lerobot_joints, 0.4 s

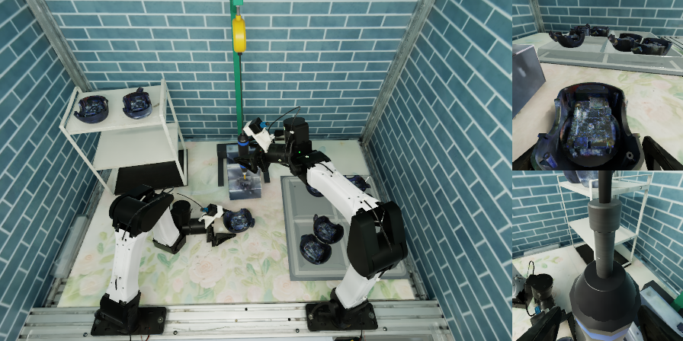R joints 21 96 79 -6 -45 -16, 404 -24 299, 35 89 -28, 93 -37 -2, 74. L joints -23 130 36 75 57 15, 303 26 25, 16 -97 -19, -99 -16 2, 89. Camera -148 -47 896, 62 -2 -78, -2 -100 1
{"right_j1.pos": 21.2, "right_j2.pos": 95.7, "right_j3.pos": 78.6, "right_j4.pos": -6.4, "right_j5.pos": -44.8, "right_j6.pos": -16.4, "right_grip.pos": 80, "left_j1.pos": -22.5, "left_j2.pos": 130.3, "left_j3.pos": 35.5, "left_j4.pos": 75.2, "left_j5.pos": 56.7, "left_j6.pos": 15.3, "left_grip.pos": 97}

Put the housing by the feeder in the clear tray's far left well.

{"right_j1.pos": 15.8, "right_j2.pos": 89.2, "right_j3.pos": 73.8, "right_j4.pos": -16.8, "right_j5.pos": -49.0, "right_j6.pos": -25.8, "right_grip.pos": 100, "left_j1.pos": -12.7, "left_j2.pos": 118.8, "left_j3.pos": 27.9, "left_j4.pos": 68.0, "left_j5.pos": 64.0, "left_j6.pos": 19.8, "left_grip.pos": 98}
